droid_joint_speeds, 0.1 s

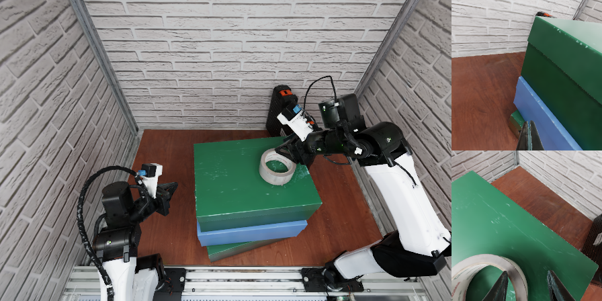R joints 30 85 118 -76 -14 -13, 281 -100 412, 49 56 -67, 75 -66 0, 44. L joints 12 31 44 -40 43 3, 217 231 290, 78 -53 -34, -47 -85 25, 0. Camera -121 73 883, 63 -1 -78, 0 -100 1

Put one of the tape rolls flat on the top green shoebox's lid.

[-0.01, 0.52, 1.19, -0.68, 0.00, 0.00, 0.53, 0.00, 0.00, 0.00, 0.00, 0.00, 0.00, 1.00]
